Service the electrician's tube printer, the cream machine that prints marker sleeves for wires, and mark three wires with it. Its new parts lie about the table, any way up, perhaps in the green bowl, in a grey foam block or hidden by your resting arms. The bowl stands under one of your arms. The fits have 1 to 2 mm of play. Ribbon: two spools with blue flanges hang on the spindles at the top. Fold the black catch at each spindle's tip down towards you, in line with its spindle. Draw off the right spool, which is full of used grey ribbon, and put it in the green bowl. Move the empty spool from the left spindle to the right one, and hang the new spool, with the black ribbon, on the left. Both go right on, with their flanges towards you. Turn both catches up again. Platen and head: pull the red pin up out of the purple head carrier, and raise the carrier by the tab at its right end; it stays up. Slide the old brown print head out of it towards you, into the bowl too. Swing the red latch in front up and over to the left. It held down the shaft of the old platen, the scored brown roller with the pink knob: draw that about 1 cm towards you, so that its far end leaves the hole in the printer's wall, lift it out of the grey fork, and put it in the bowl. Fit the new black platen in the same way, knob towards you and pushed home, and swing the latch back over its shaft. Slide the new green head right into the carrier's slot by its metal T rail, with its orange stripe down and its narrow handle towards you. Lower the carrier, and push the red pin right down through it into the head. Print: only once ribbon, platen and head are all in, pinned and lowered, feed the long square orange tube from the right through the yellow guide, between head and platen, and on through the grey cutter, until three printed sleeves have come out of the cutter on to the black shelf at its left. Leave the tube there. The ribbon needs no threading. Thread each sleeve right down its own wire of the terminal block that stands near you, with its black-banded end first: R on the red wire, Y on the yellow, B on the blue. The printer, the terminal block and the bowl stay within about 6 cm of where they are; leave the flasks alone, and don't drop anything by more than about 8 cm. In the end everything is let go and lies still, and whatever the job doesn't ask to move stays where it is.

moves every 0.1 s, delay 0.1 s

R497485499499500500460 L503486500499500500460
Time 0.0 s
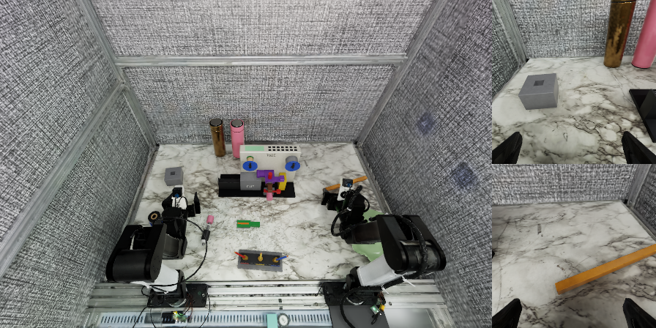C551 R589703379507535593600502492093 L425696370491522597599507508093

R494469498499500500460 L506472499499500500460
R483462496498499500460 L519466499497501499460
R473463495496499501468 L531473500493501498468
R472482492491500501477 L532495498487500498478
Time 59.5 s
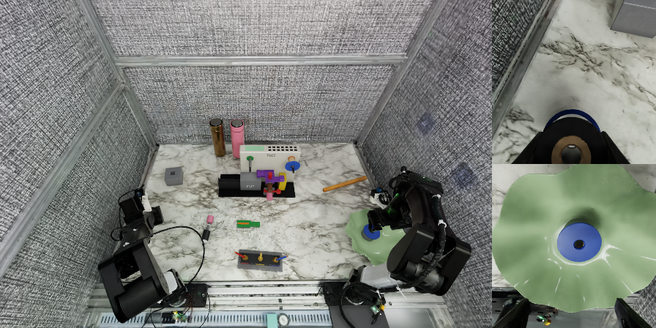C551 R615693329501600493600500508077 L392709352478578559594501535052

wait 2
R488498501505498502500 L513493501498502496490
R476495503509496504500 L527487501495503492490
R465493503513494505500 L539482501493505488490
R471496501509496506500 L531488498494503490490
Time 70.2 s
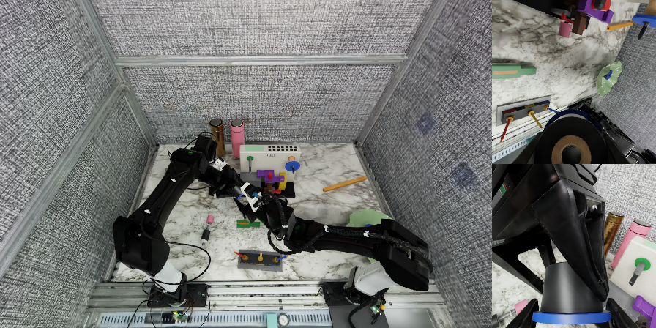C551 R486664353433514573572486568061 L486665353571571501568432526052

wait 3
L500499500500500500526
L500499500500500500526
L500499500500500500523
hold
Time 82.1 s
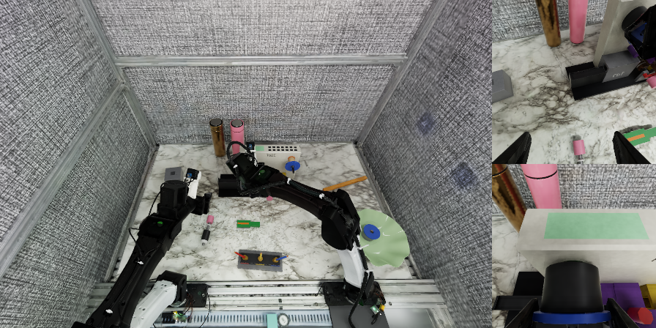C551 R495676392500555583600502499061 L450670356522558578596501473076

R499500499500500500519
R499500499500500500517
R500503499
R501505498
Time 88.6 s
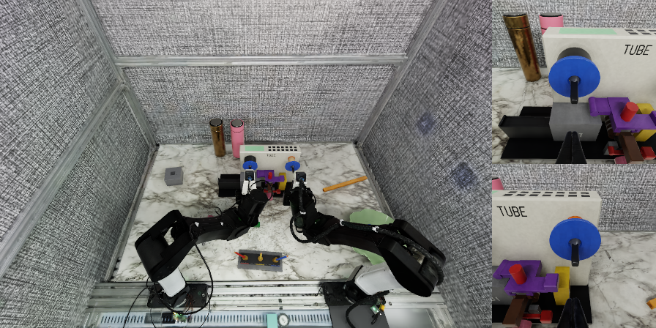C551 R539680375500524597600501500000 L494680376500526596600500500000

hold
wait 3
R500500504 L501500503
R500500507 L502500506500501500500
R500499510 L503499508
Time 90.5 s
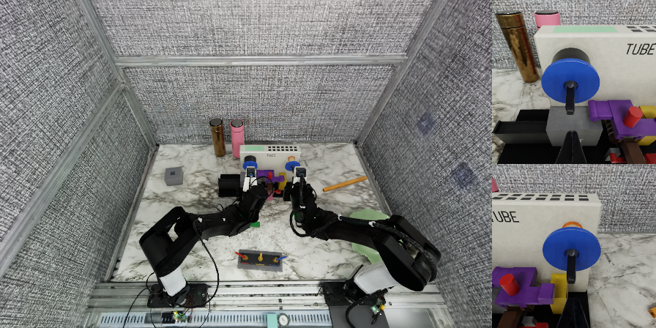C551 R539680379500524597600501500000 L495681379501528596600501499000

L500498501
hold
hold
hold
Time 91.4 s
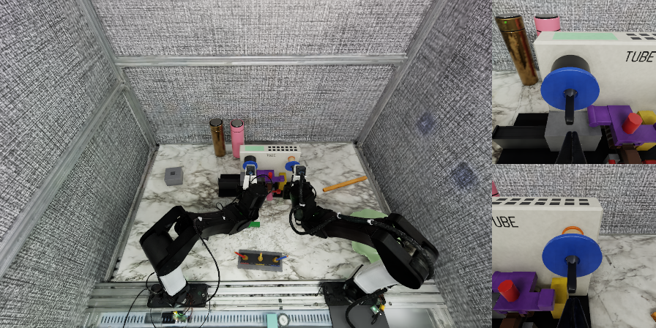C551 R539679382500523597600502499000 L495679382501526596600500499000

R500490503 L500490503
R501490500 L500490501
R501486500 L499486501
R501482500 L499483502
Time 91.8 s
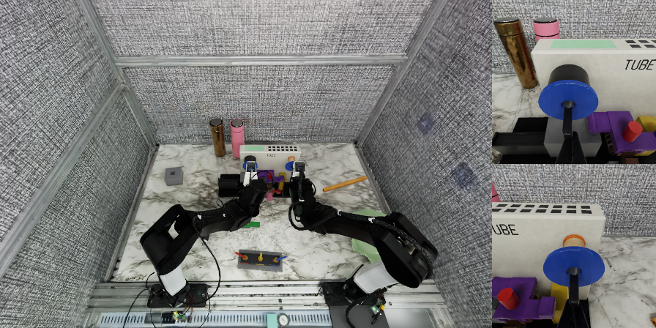C551 R539677383500525597600500500000 L496678383501527596600502498000

R502479502 L498480503
R502478504 L498478505
R502481506502500502500 L497479506
R501484506 L497480507
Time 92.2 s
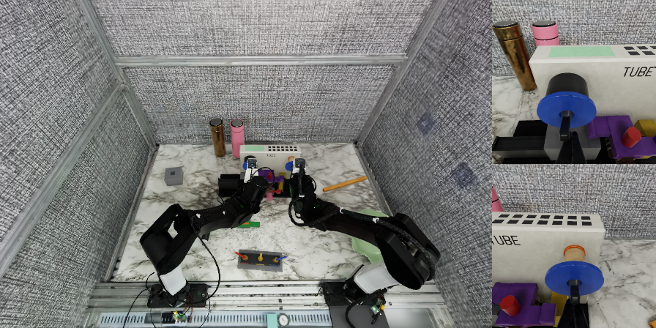C551 R539674385500526597600500500000 L496676385501528596600502498000

R502486507 L497483507
R502489507 L497485507502500498500
R501492505 L497487505
R501496503 L497490503
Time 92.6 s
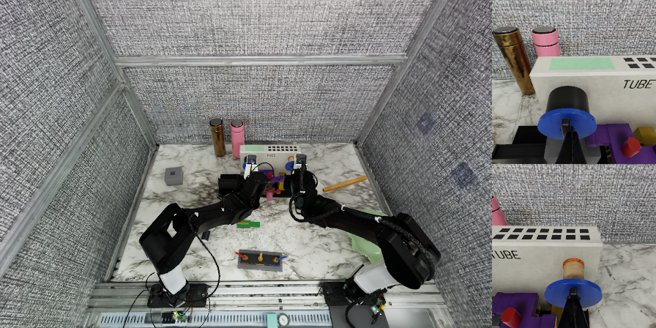C551 R539671387500524597600501500000 L496673387502528596600502498000

R501496503 L498490502
R501495503 L498490502
R501496503 L497491502
R501496503 L498491502
R501496503 L498491502
R501495503 L498491502
R501495503 L498491502
R501495503 L498491502
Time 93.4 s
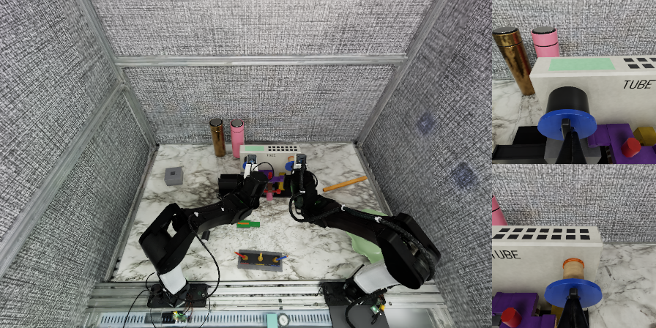C551 R539671387500524597600501500000 L496673387502528596600502497000

R501496503 L498491502
R501496503 L498491502502498498500
R501496503 L498491502502498498500
R501496503 L498492502502498498500
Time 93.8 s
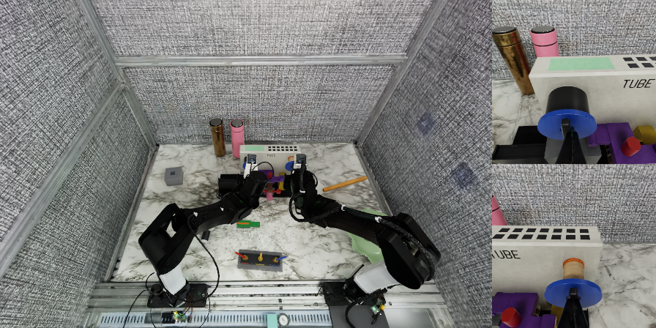C551 R539671387500525597600501500000 L496673387503529596600503497000

R501496503 L498492502503498498500
R501496503 L498492502503498498500
R501495503 L498492502503498498500
R501496503 L498492502503498498500
R501495503 L498492502503498498500
R502496488 L497492490503497497500
R503496474 L496491479504496497500
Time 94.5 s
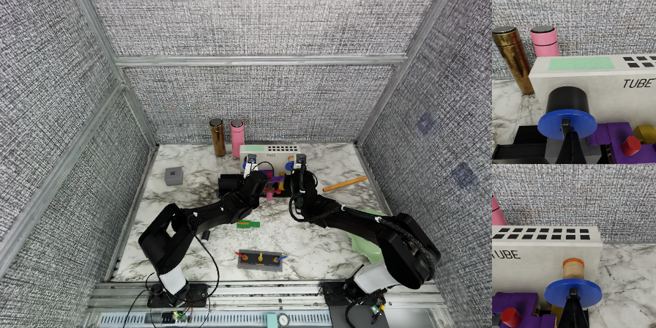C551 R539671387500525597600501500000 L496673387502529596600503497000

R515497466497497500500 L502497475503497497500
R528498462493496499500 L510515473
R536501464490494498500 L518538474495502505500
R527509475490495497500 L515546479492503508500
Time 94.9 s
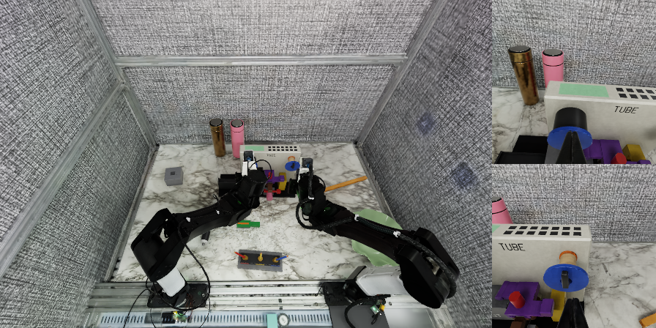C551 R544666379497524597600503503000 L496662385500519598600493501000

R524519474487493496500 L520554481492502509540
R525524472484491494500 L528559481493501509540
R533523467483490494500 L538565478493502509525
R524517473487491496500 L530556480494502509500
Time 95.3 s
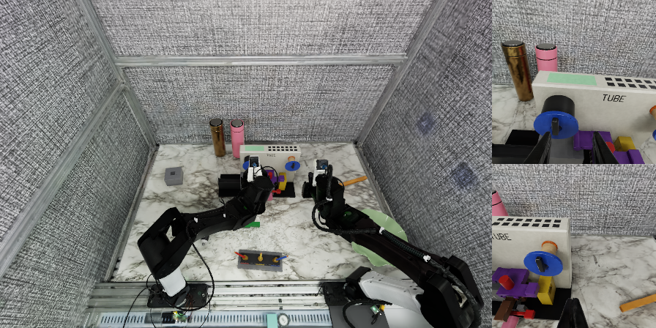C551 R554665373493531595600502506000 L501667382501519598600494500039

R521519472486490496500 L526546483496500506500
R520525471483488495500 L525538485498499504500
R524524468483489495500 L528539485498500504500
R519519471486489496500 L526541483497501505500
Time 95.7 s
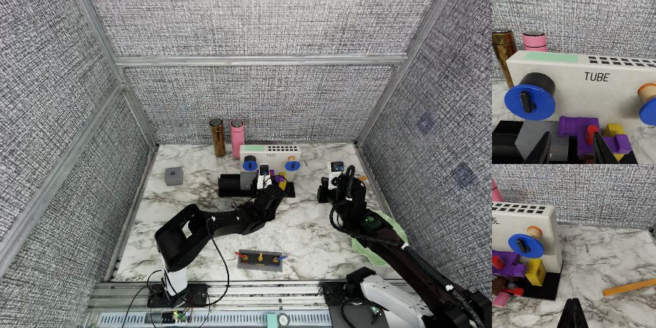C551 R565665367490539591599501511000 L509674380501518598600494500039

R511517474487489497500 L517541489496501507500
R507515478489489498500 L511537494495501507500
R505510480491491499500 L509537497495501508500
R503505482493492499500 L508537497494502508500
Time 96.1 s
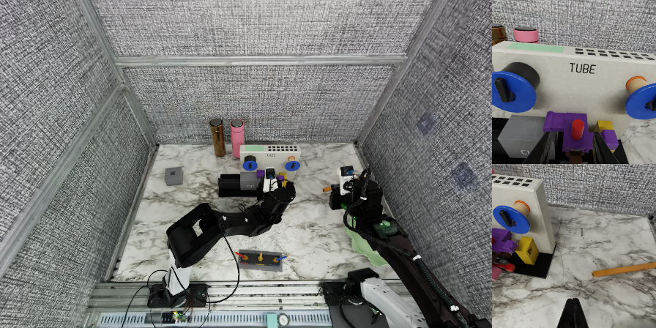C551 R572669361486549586599500516000 L514676380501516599600493500039

R501502485495492499500 L508539495494502509500
R502502487495493500500 L506539495493502510500
R502503487495494500500 L506539496493502510500
R502503487496495500500 L506539496493502510500
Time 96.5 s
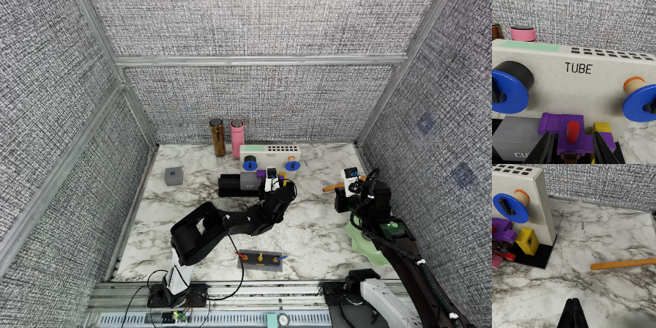C551 R575669358483553583598499520000 L516677381501515599600492501039

R501502487496495500500 L506540496493503510500
R500501489497496500500 L506540494493503510500
R497501491498496500500 L505538492493503510500
R495501493499496501500 L506537491493504510500
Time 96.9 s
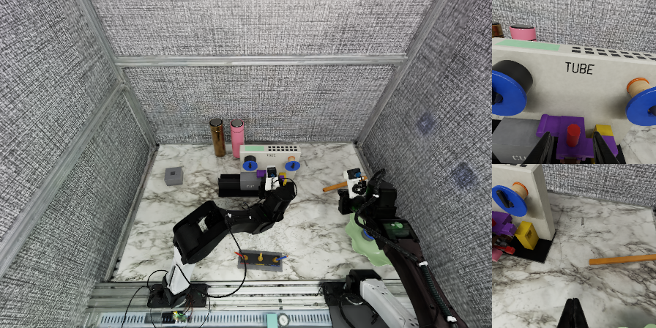C551 R576669357482555582597499522000 L516678383500515599600492502039

R496501494499497501500 L506536491493504510500
R497501494 L506536491493504510500
R497501494 L506537491493504510500
R498501495 L505534491493503510500
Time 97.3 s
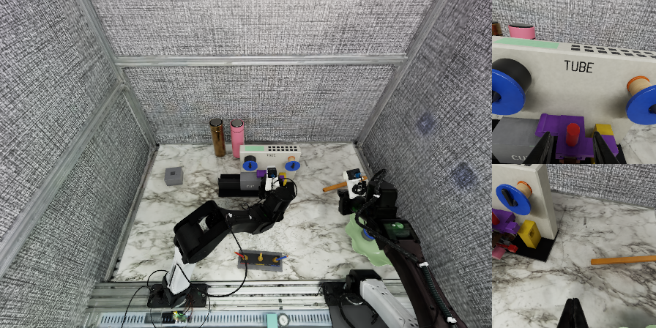C551 R576669356480555581597500524000 L516680383500516599600493501039

R499501497 L502526492494502508500
R499502499 L500517493496502506500
L501510494498501503500
L501505496
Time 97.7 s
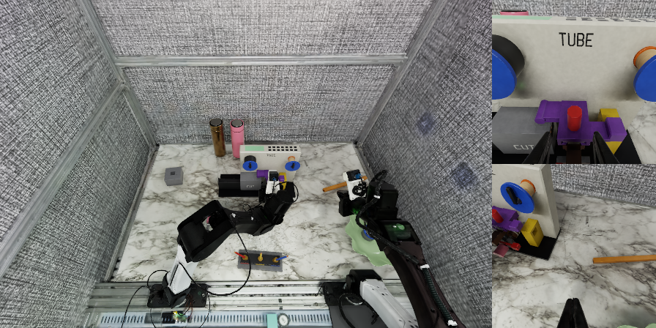C551 R575669355479555581597500525000 L516687382500521598600500500039

hold
hold
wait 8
L500501509
L502503515500501500500
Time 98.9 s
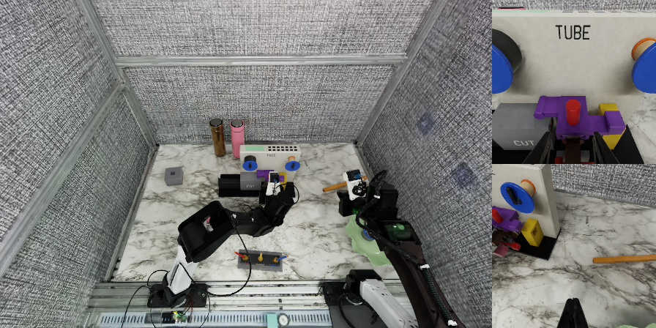C551 R575669355479555581597500525000 L517688381501522598600501499039

L503502518
L504496520501502498500
L504490520502502497500
L505489518503502496500
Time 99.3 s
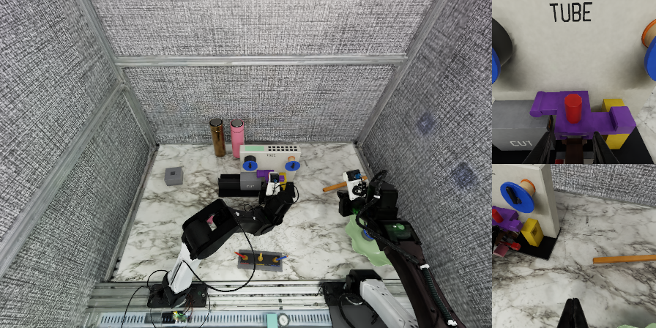C551 R575669355479555581597500525000 L516692383500523597600504499039

L506491517502502497500
L506492515502502497500
L505492515502502497500
L504491515502501497500
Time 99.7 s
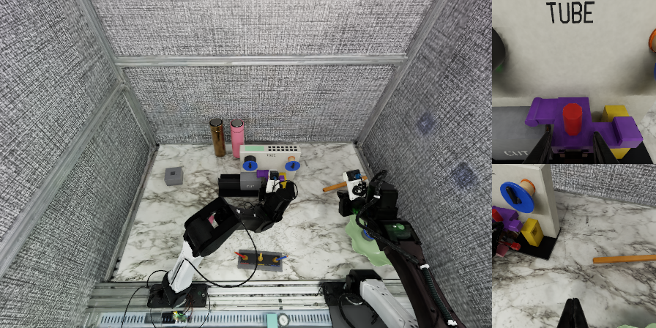C551 R575670355479555581597500525000 L517692387500523597600503499039

L504492514502501498500
L503492512
L503493509
L503493508
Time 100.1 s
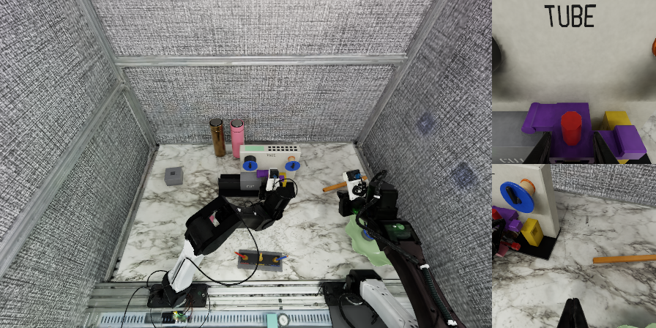C551 R575670355479555581597500525000 L517692388500522598600502500039

L503493508
L503493508
L503493507
L502493506
L502494503
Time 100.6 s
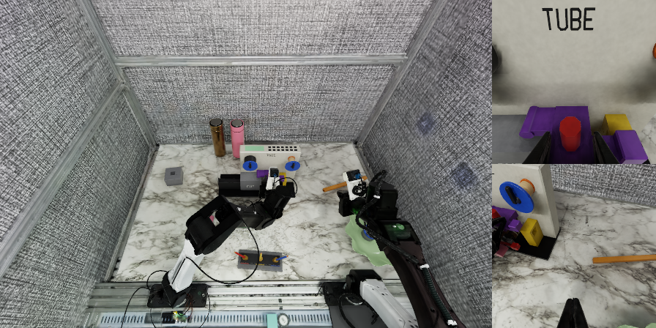C551 R575670355479555581597500525000 L517692390500522598600502499039

L502496501
L501497500
L500498500
L500498500
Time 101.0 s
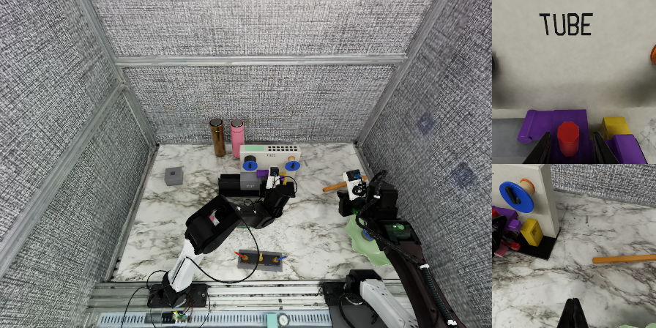C551 R575670355479555581597500525000 L518691390501522598600502498039

L500498500
L500498500
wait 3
L500499500500500499460
L500499500500500499460
L501499500500501499483
L502499499500501499485
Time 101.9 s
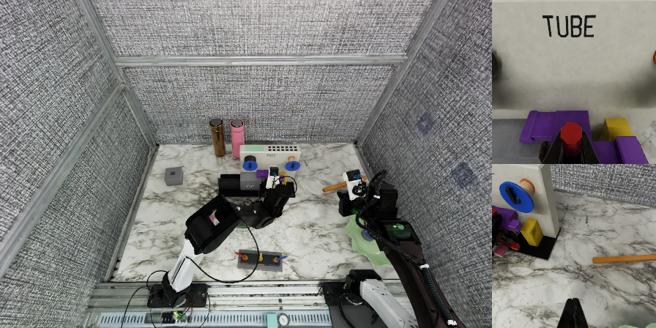C551 R575670355479555581597500525000 L517691391500521598600502499016

L501499499500501499485
L501499499500500499485
L501494499
L500489499499500500490
L500484499
L500478499
L500472499
L500467499502500498490
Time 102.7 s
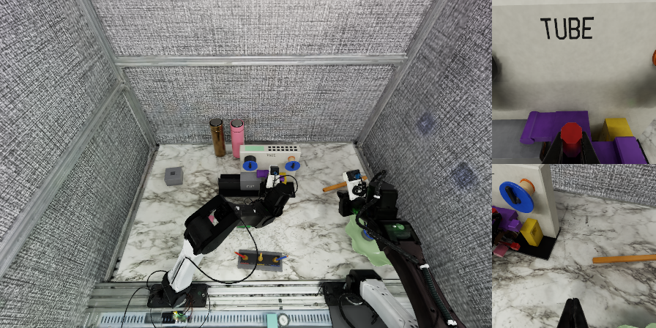C551 R575670355479555581597500525000 L517690390500523597600503499016

L500472499502500498490
L500479499
L500485499
L499489499
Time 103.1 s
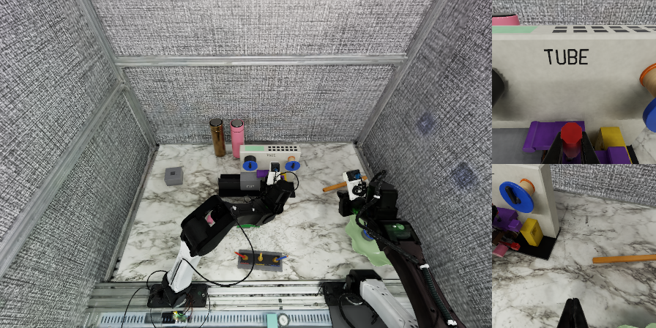C551 R575670355479555581597500525000 L518685391501522598600501498016

L498490499
L498490499
L499493499
L499497499
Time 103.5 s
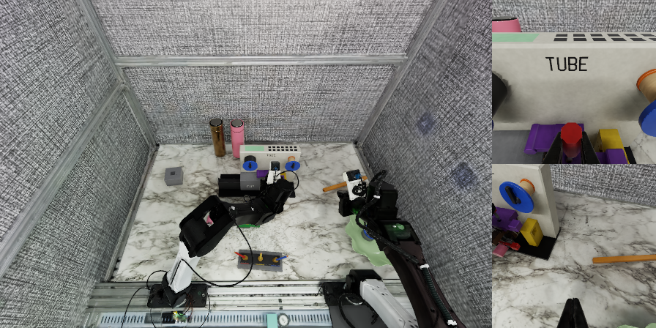C551 R575670355479555581597500525000 L518683391502522598600501498016

hold
L498502500
L498502500
hold
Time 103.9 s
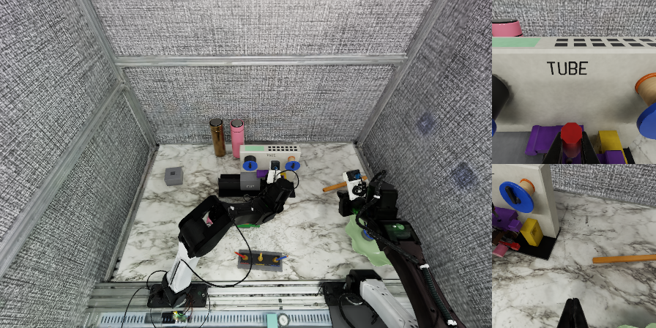C551 R575670355479555581597500525000 L518682391502521598600501498016

hold
R489502505501502500500 L486500492494500500490
R479505510502504501500 L474498483488500500490
R473506513503505501500 L467497477485500500490
R474505518504510502540 L463503477482500500490
R475503522506513502540 L461516478479501501490
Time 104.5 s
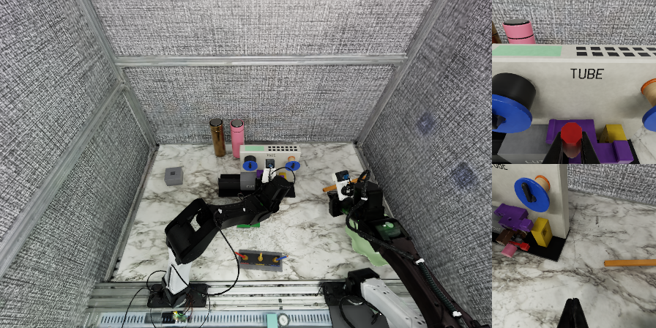C551 R566673357477556580596500528007 L511676386501528596600499499016

R475501523508514503528 L461529478477502504490
R475500524509515503500 L461533478475502504490
R475498525509515504500 L463532478476502504490
R472497526510515504500 L464530478476502503490
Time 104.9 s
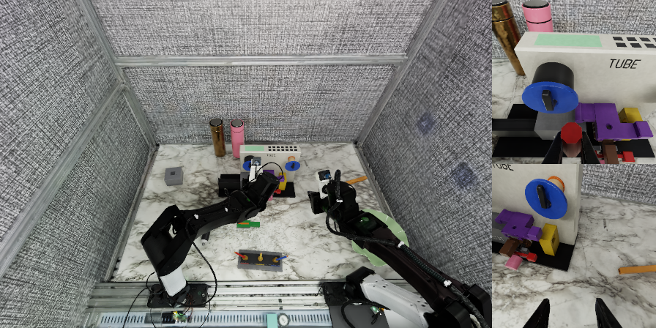C551 R554677362482554582598499522041 L499676381501543590600498500016

R471495526510515504500 L462532477476502503490
R469491527511515505500 L462533478475502502490
R468486528512514506500 L462534478475502502490
R469483530514514507500 L461535478474503502490
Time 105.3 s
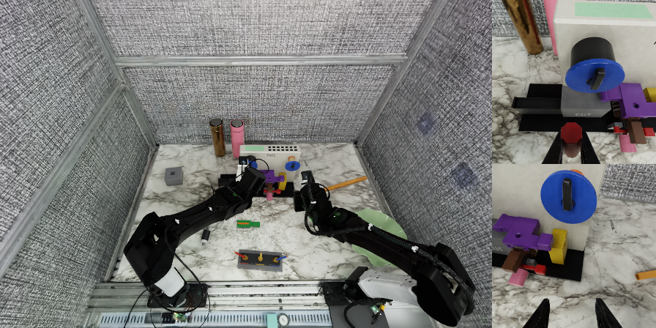C551 R543683367490552585599497514041 L487679376501559581600499500016

R470483529514514507500 L461536476473503502490
R475484526513513507500 L465535477475503502490
R483491526509510506500 L466535477475504502490
R491499526506508504500 L465536477475505502490
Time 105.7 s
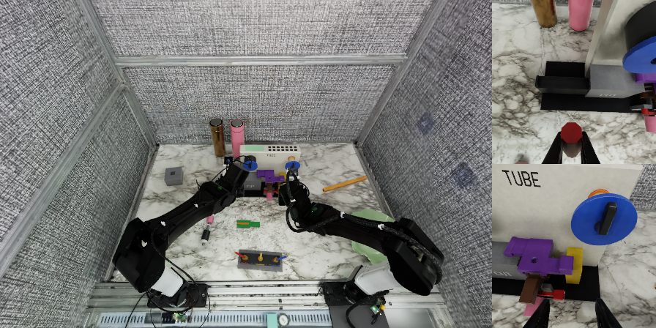C551 R532684374496544590600499505041 L475684372500574567600498502016

R495504524504505502500 L467534478476505502490
R498501518503504501500 L466533477476505501490
R500494512503503501500 L466533476475505500490
R499488508504502502500 L468531478477505500490
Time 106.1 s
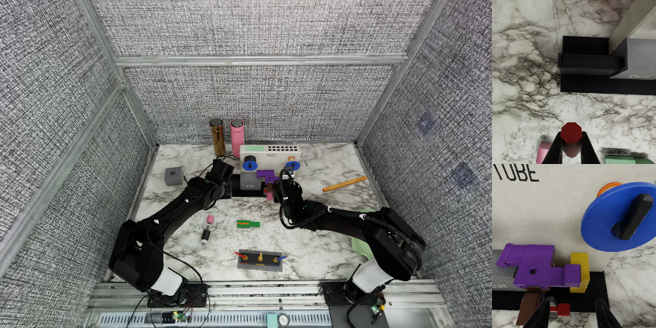C551 R530688379499544590600500502041 L463690369499586552600499502016

R499488507504502502500 L468531478476505500490
R500490506503502501500 L469532478475505500490
R501492505502502501500 L471531480476505500490
R501493505 L470530481476505499490
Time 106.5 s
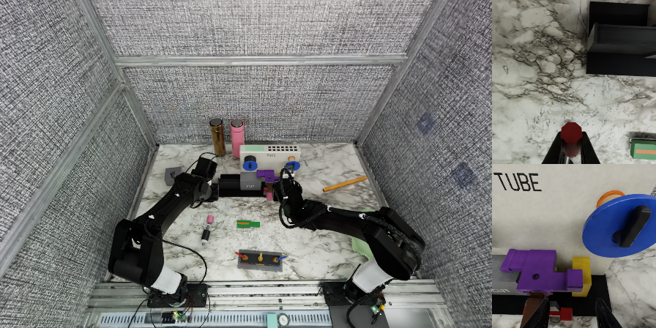C551 R530686380498542591600502501041 L450696365499594535600500503016

R501496503 L470528481476505498490
L472526482477504498490
L471526480476504498490
R501502500 L470525477475505498490
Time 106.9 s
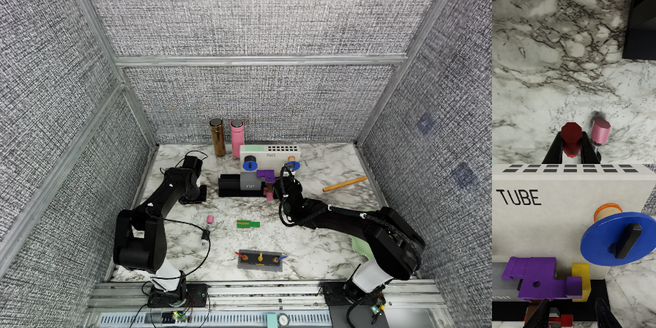C551 R530684381499540592600502500041 L439702362498598517600501503016

R500502500 L472523478476504498490
L470523476475504497490
L471521474475504497490
L475519475477503496490
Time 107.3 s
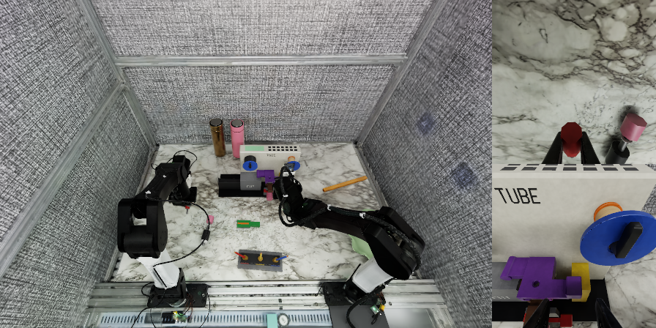C551 R530685381499540592600502500041 L427706359498600500600502502016

L483518478481503497490
L489518482485503497490
L496522485488503497490
L498525487491502497490
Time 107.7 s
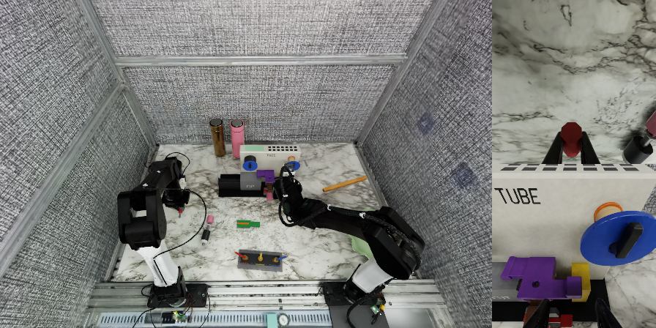C551 R530685381499540592600502500041 L421710356499599488600501500016

L500526488492501498490
L501526488493500498490
L501525487492500498490
L501524486492500498490
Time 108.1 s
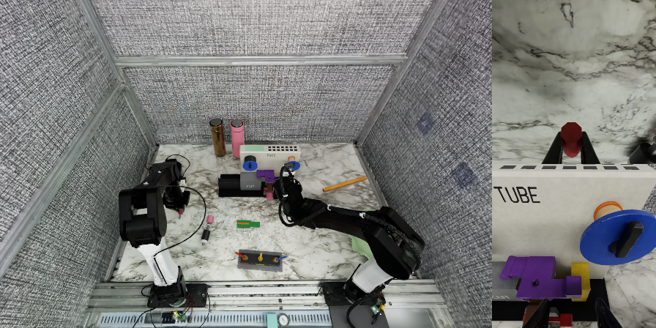C551 R530685381500541591600502500041 L420713357499599488600500499016

L502523484491500498490
L502523483490500498490
L502523482490499498490
L502520483491500498490
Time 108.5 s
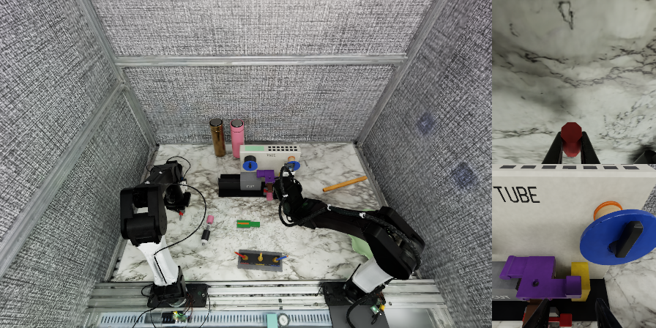C551 R530685381500541591600502500041 L420716357499599487600500499016

L502517483491500498490
L502515484491500498490
L502515484491500498490
L502514484491499498490
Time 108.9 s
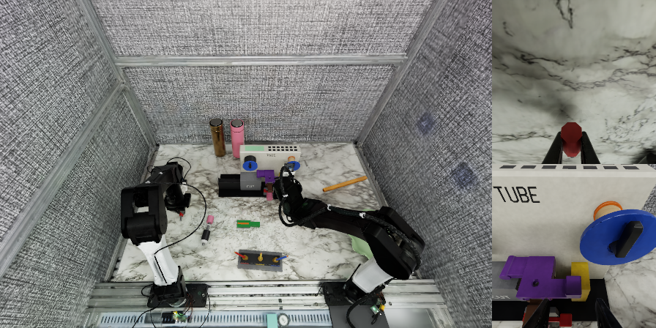C551 R530685381500541591600502500041 L420717356500599487600500499016

L502514484492500498490
L502512485492500498490
L501507489495500498490
L501502494497499499490
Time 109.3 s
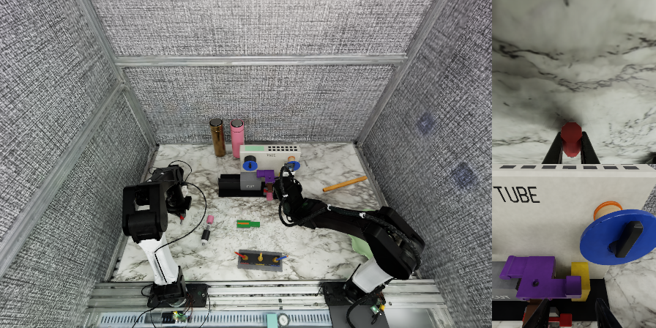C551 R530685381500541591600502500041 L421721354500598482600500499016

L501500496
L501500496
L501500497
hold
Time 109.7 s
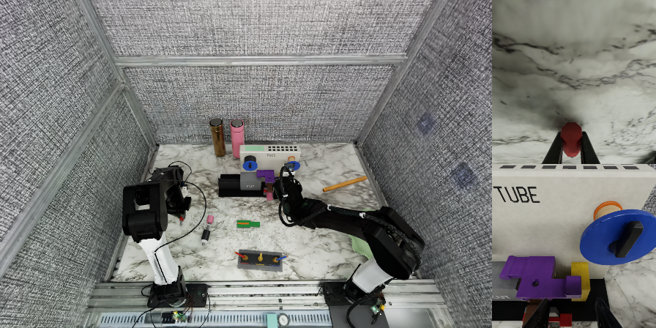C551 R530685381500541591600502500041 L420721353501598480600499499016

hold
hold
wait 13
L500500501500500500524
L500500500500500500524
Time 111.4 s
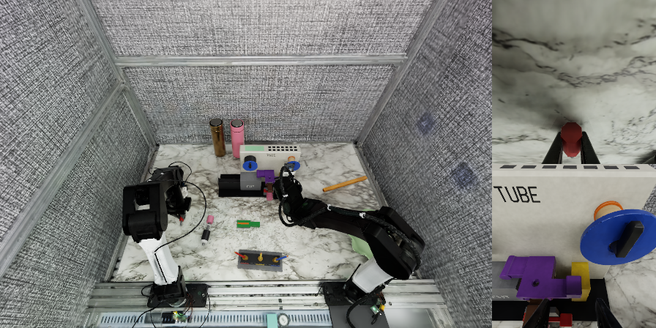C551 R530685381499541591600502500041 L421721352501598479600499499018

L500500501500500500519
hold
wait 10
L500486502
L500475503
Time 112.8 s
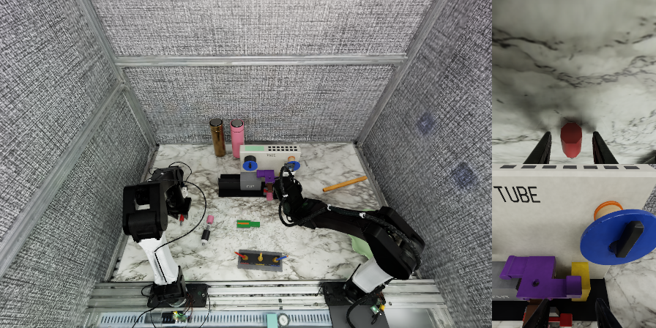C551 R530685381499541591600502500041 L421721352501598478600499499038

L500468504
L500474501
L500475499
L501475498
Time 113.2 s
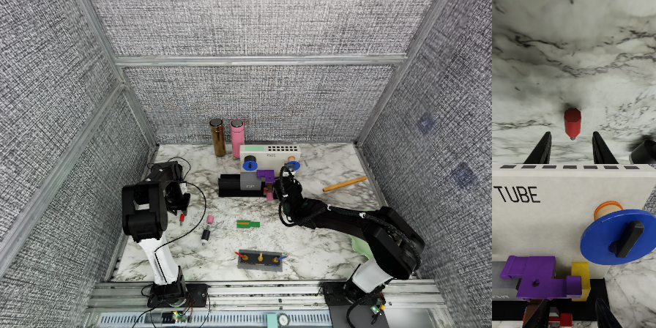C551 R530685381499541591600502500041 L420715353501597478600499500038

L500473501
L500474501503501500500
L501477500503501500500
L501479500503501500500
